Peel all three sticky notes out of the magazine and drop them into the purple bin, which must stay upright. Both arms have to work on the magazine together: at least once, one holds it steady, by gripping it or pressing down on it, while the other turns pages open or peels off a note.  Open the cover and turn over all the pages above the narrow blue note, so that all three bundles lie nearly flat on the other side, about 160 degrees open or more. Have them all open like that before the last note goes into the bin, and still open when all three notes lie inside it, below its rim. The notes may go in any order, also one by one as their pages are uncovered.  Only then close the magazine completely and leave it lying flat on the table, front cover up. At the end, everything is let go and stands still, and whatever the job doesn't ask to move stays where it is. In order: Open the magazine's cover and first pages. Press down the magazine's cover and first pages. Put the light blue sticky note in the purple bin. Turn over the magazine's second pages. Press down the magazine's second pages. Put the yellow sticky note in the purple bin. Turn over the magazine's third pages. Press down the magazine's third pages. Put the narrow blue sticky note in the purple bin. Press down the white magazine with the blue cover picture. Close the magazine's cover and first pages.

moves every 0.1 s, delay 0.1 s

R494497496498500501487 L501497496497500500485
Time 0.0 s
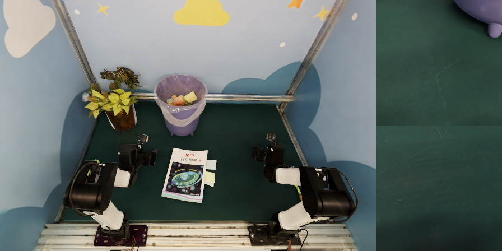C550 R610705382526551582597490476093 L459705381525544586595504470093

R488495492496500502487 L503494492493500499485
R476486482491500504479 L506484483487501498477
R466478475488500505486 L509474478482501497484
R456472467483501507479 L513471469475502496477
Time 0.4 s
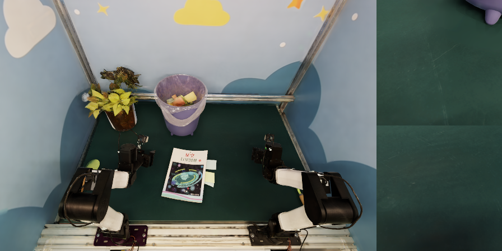C550 R605704379522556579597491480071 L460703378525550583595502470068

R452474459477503507485 L515479459466502496484
R450482449471504507479 L515492448459502495477
R452489441467505506486 L514499442456503495484
R459495438467506505480 L513505439457502495483
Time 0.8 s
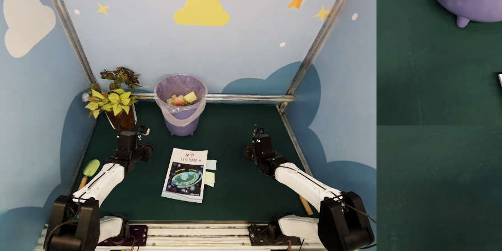C550 R581691369510572568599498488041 L464690370529569566595490469034

R463496439469507504487 L513504440459502495490
R464502441469507503487 L515506440460502495488
R461504442470506504493 L516506441459502495493
R456505442470505505491 L516509442459502494490
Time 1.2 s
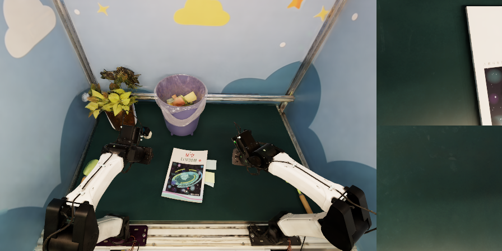C550 R567688356505587549599501488024 L467690358532585541594478472020

R452504442470504507494 L516508443460502494493
R450504444471504507491 L514506448464502494493
R451504446471504507493 L514502453469501495500
R458504452475504506494 L511499464477501496492
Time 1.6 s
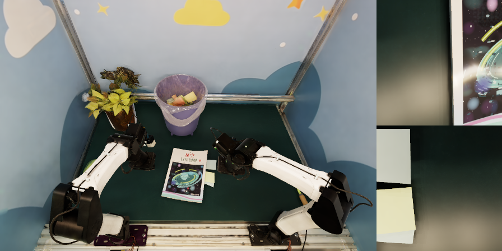C550 R549690341498597524599505488012 L471693345536593508592466481007

R463503458477504505500 L509496474484500496495
R477501469483503503492 L506494484490500497500
R486499478488503502494 L505494490494499497500
R495498486493502500500 L504494493495499498500
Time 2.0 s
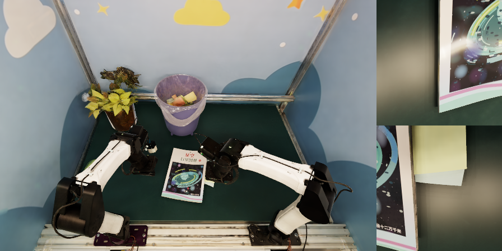C550 R536692331491599506599509486000 L473694339537593495591462485000

R499496490495502499500 L504494494496500498500
R500496494497501498500 L504494494496500498500
R501497495 L503496495497500498500
R501497496 L502498496
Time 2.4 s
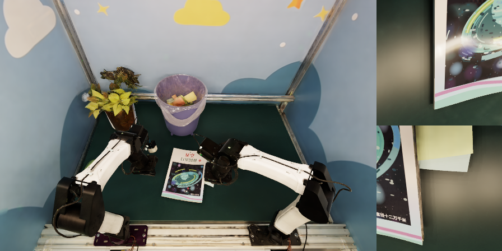C550 R535692330490599502598510483000 L473693338539592494591461486000

R502497496 L501499498
R501498496
R502499497
R501500498
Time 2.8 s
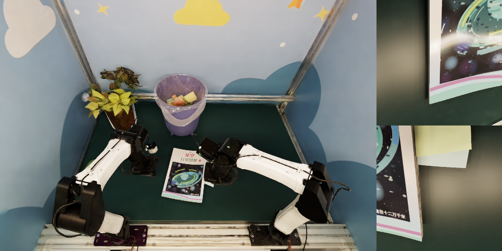C550 R535691329491600501598509483000 L474692338540592492591460487000

hold
hold
hold
hold
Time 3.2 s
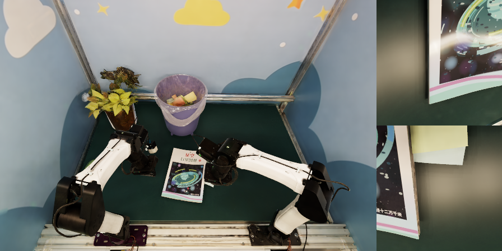C550 R536691328492600500598508483000 L474692338540591492591460487000

R499504501 L501507500
R498508501500500498500 L503514500500500499500
R496518500500500496500 L506530498499500497500
R495527500499500494500 L508544497499499496500
R495533502500500493500 L510550498499499495500
R497537503501500493500 L512549503502499494500
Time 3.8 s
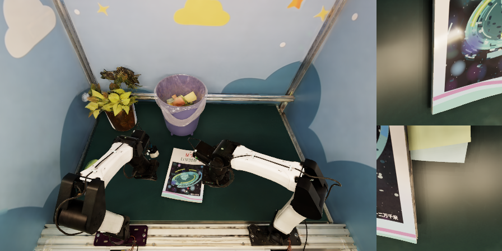C550 R534696327496600498599503484000 L475701335541591489590458488000

R500536503502500494500 L513540507504499495500
R501533503502500496500 L512533508505500496500
R501529504503501498500 L511523508505500497500
R501528505503501499500 L508518506504499498500
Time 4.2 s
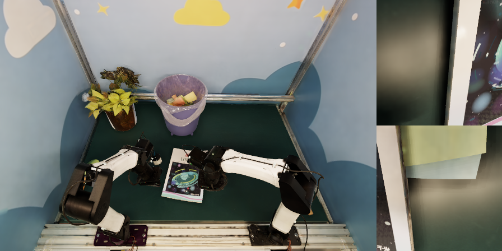C550 R533706327501600496599498484000 L478714335544589488589455488000

R501527504503500499500 L507515503503499498500
R500525504 L505514500
R496521505 L504513499
R493517505 L504512498
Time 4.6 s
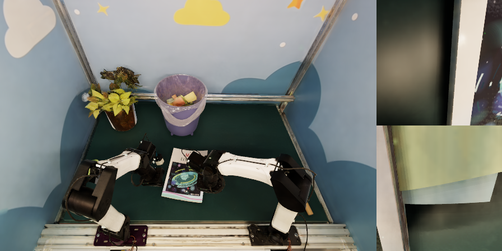C550 R531713327501600497599498484000 L480718337545589491588454487000

R490513505 L503509498
R486508506 L502507497
R486503508503501500500 L500506497
R488500508503501500500 L499506496
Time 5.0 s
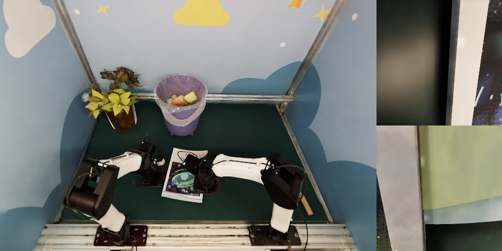C550 R529716327503600496599496485000 L481718337545589492588454487000

R490500507503501501500 L499506496
R490500507504500502500 L499506496
R490500507504500503500 L500505496
R490500507504499504500 L500505496
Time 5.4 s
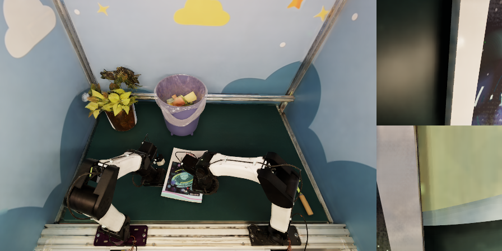C550 R529716327506600495598493483000 L481719337545589492588454487000

R490500507504499504500 L500505496
R490500507504499504500 L500505496
R490500507504499504500 L500505496
R491500506503499504500 L500505496
R491500506503500504500 L500505496
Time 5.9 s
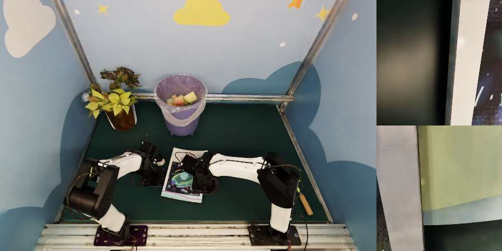C550 R529716328507600496598493484000 L481719337545589492588454487000

R491500505502500504500 L500505496
R491500504502500504500 L500505496
R491500503501500504500 L499505496
R492500502501500504500 L500505496
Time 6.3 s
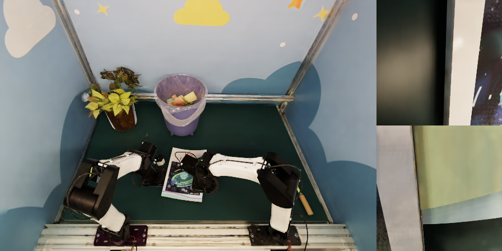C550 R529716328507600498598493484000 L481719337545589492588454487000

R492500502501500504500 L500505496
R492500502500500504500 L500505496
R492500502500500504500 L500505496
R492500502500500504500 L500505496
R492500502501500504500 L499505496
R492500502501500504500 L500505496
R492500502500500504500 L500505496
R492500502500500504500 L500505496
R492500502500500504500 L500505496
R491498502500500504500 L500505496
R490495502500500504500 L500505496
R489490503500499504500 L500505496
R487484503501499504500 L500505496
R485478503501499505500 L499505496
R484475503501499505500 L500505496
R482471503501499507500 L500505496
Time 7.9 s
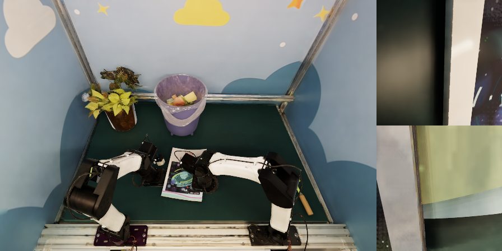C550 R529713329508600498598491484000 L481719337545589492588454487000

R480468503501499508500 L500505496
R478464503502499511500 L499505496
R476460503503500514500 L500505496
R472457503503500519500 L500505496
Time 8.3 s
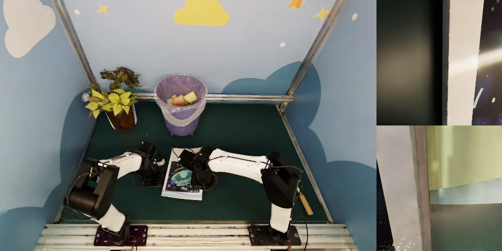C550 R527707329508600498599492485000 L481719337545589492588454487000

R468454503503500522500 L500505496
R463453504503500524500 L500505496
R458455504503501525500 L500505496
R454460504502501526500 L500505496
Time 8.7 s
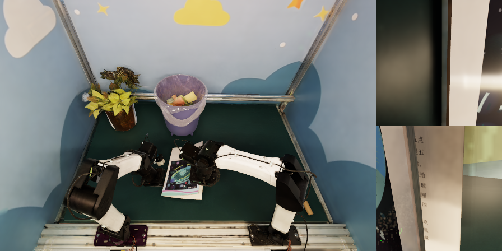C550 R521696331493600502599507485000 L481719337545589492588454487000

R457466503501502523500 L499505496
R461475500500503519500 L499505496
R474482496498504513500 L499505496
R479491495497504509500 L491499496
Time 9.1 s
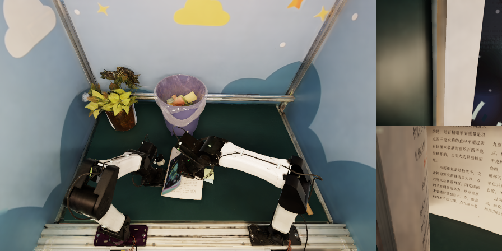C550 R500683335459591510590542487000 L481719337546588492587453488000

R480497496497505507500 L484493497499500500500
R479502498497505505500 L469481498499500499500
R479507499496506504500 L456470500499500498500
R480512500496506502500 L450461503501502498500
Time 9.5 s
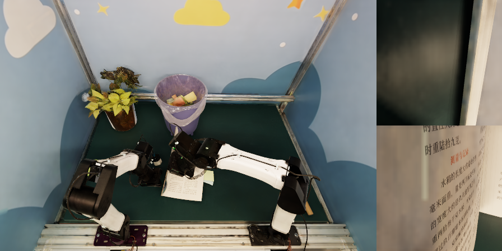C550 R488679336445582513581557486000 L474717337547588491588452493000

R482515500496506501500 L450458504502505497500
R482518501497506500500 L443459501501507498500
R481519502497507500500 L435461497499507499500
R479523503497508500500 L432466495498508499500
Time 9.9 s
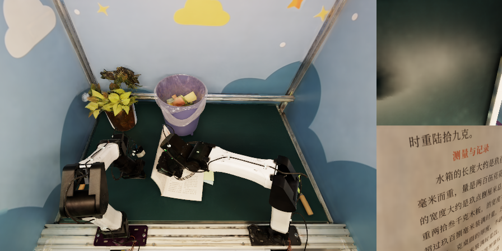C550 R477680336438577514575564484000 L458706343549587497587451493000

R478526505498509500500 L432471493497509500500
R483527506499509499500 L447477489496510499500
R489526507499509497500 L461480488496510499500
R509518510499508496514 L481486485496509499500
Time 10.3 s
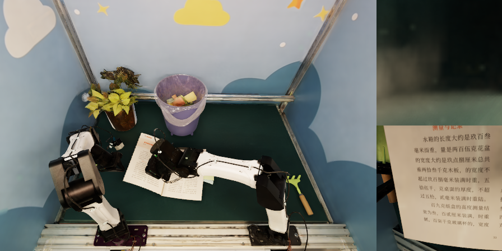C550 R466684336431571517568571481000 L436699346549587498587451493000

R526510513499506495508 L493489485496507499500
R557502519500504496508 L499492487496505499500
R583496523500502496500 L499493490497504500500
R601483529501499500508 L498493492498503500500
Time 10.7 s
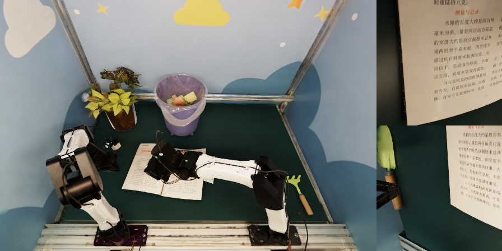C550 R473687340430569519566572478010 L433698345550587494586450489000

R603473529502496504506 L498493493
R595483520502494505509 L498494495
R587499509501492503506 L498496496
R579519501500490502508 L500499497
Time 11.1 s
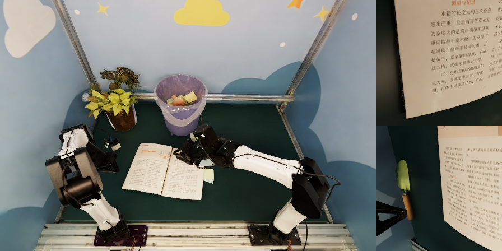C550 R499675353424559526556581482019 L433696343549587492586450487000

R575530497499490502505 L502501498
R574538496500490504507 L514508498
R572540495501490506505 L525515497
R566541493503490507507 L538524495
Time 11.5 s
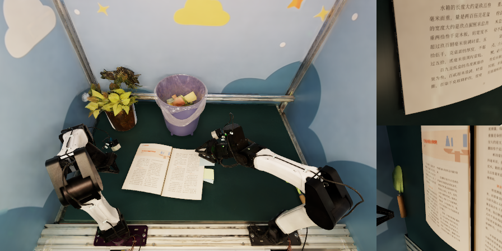C550 R526683360419552525551585487029 L435698341550586488585449488000

R561540491504489508505 L545527499503498501500
R551537488504489508507 L540526504505496501500
R545539487502489508505 L534525509506494501500
R533535484499490506508 L523525512507493500500
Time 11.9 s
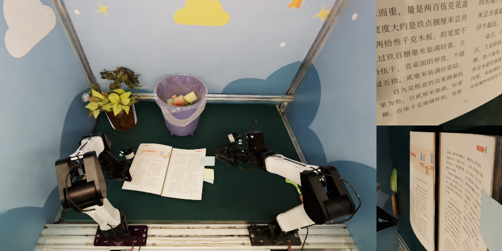C550 R543692363414544527545589497037 L447706337549586484585449487000

R525530481497492506505 L518525512507494500500
R513519479496493504500 L513523512507495499500
R507514478494495503500 L510522512506496499500
R504512479491496502500 L508517511505497499500
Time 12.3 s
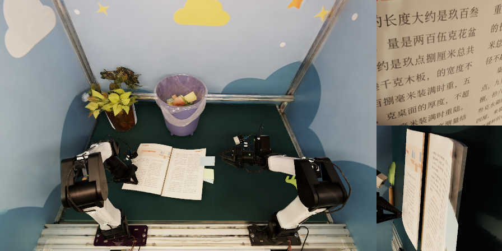C550 R550698364411538524541591505043 L452713337548587487586451488000

R504513479489498501500 L506514508504497499500
R505515480488499500500 L506509507503498498500
R506515480487500500500 L506509505502498498500
R505514481487500500500 L506509505503498498500
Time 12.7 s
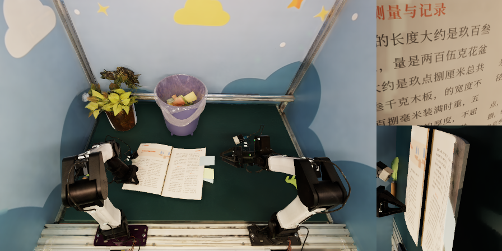C550 R550697363410537523539592508043 L452715338548587488586451488000

R503512484488500500500 L506508505503498498500
R501508488491499499500 L506508505503498498500
R501506491493500499500 L506509505503498498500
R501504494495500499500 L506508505503498498500
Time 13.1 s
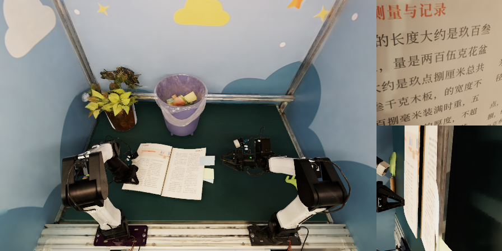C550 R550700360410538520539592501043 L452715338548587488586451488000

R500502497497500500500 L506509505503498498500
L506508505503498498500
L506509505503498498500
L506509505503498498500
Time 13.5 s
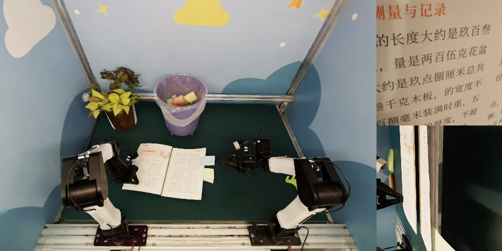C550 R551701359410539519539592499043 L452715338548587488586451488000

L506508505503498498500
L506508505503498498500
R494501502 L506508505503498498500
R488503503 L506509505503498498500
R480505506 L506509505503498498500
R473509508 L506508505503498498500
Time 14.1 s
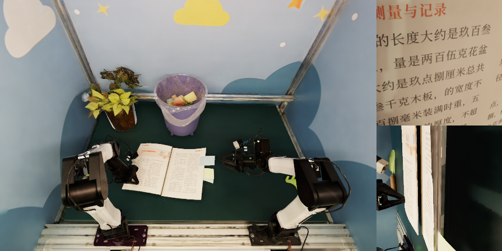C550 R548701359409538518538592499043 L452715338548587488586451489000

R473511510 L506508505503498498500
R476510513501504498500 L506508505503498498500
R479508514502505498500 L506509505503498498500
R480506515502505498500 L506508505503498498500
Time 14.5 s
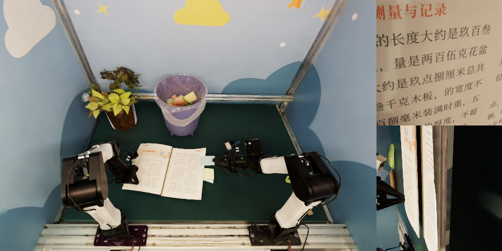C550 R540704359409538515538592498043 L452715338548587488586451489000

R483505514502505499495 L506508505503498498500
R486503513503504499495 L506508505503498498500
R491500513503504499477 L506508505503498498500
R493498512504504499479 L506509505503498498500
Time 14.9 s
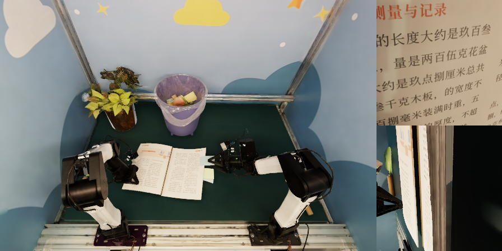C550 R536706360409539516539592497029 L452715338548587488586451489000

R495497512504503499471 L506508505503498498500
R495497511504503499481 L506509505503499498500
R496497510503503499495 L506508505503498498500
R496498510503503499500 L506509505503499498500
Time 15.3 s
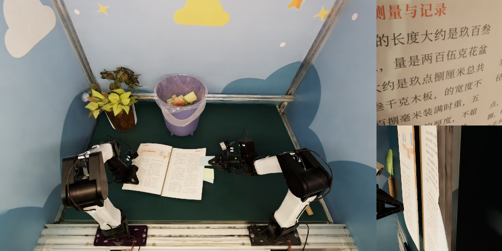C550 R535705360409538517538592497001 L452715338548587488586451489000

R496496510503503499500 L506509505503499498500
R495495510503502499500 L506509505503499498500
R494490511504502498500 L506509505503498498500
R493484511504502498500 L506508505503499498500
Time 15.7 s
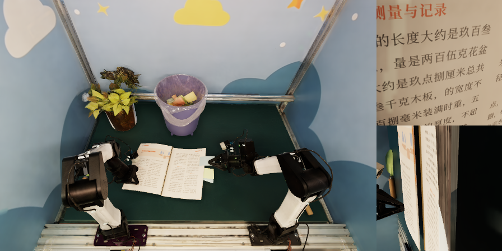C550 R535705360409539516539592496001 L452715338548587489586451489000

R494477511504502499500 L506508505503499499500
R495470510505502499500 L506508505503499499500
R503461508505502499500 L506508505503499499500
R510456506504503499500 L505508504503499499500
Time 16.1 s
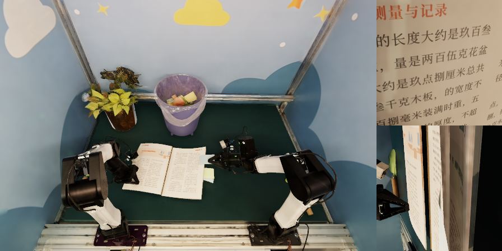C550 R534701361409539516539592496001 L452715338549587489586450490000

R514460503503502499500 L504508504
R516467502502502499500 L504508504
R509482500 L504508504
R504491499 L504508504
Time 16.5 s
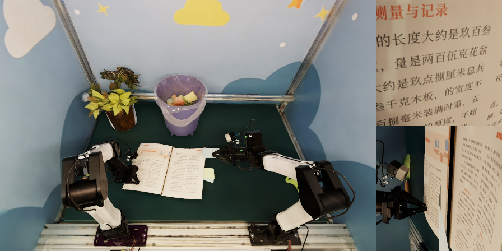C550 R538689362410538519539592498001 L452715338549587489586450490000

R500494500 L504508504
R499492503 L504508504
R499491504504500500500 L505508504
R499490505504500500500 L504508504
